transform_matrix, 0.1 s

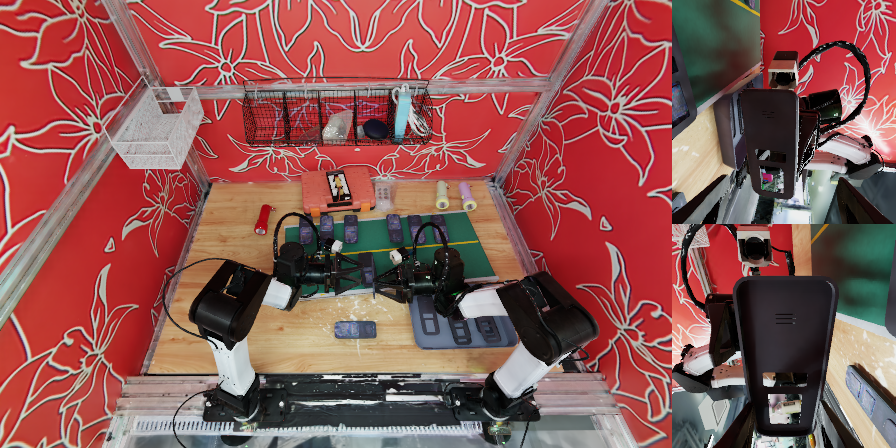R 261 -35 126, 3 99 -11, -9 -11 -99, 46. L 288 21 136, 0 -100 -5, 6 -5 100, 76. Camera -99 63 864, 61 2 -79, 0 -100 -2
right matrix: 0.996 -0.086 0.028 0.261 -0.038 -0.112 0.993 -0.035 -0.082 -0.990 -0.115 0.126; gripper: 0.046
left matrix: 0.998 0.064 0.002 0.288 0.005 -0.052 -0.999 0.021 -0.064 0.997 -0.052 0.136; gripper: 0.076

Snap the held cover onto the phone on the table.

right matrix: 1.000 -0.013 0.000 0.260 0.000 -0.025 1.000 -0.023 -0.013 -1.000 -0.025 0.144; gripper: 0.001
left matrix: 1.000 0.027 -0.005 0.286 -0.005 -0.017 -1.000 0.012 -0.027 0.999 -0.017 0.143; gripper: 0.077
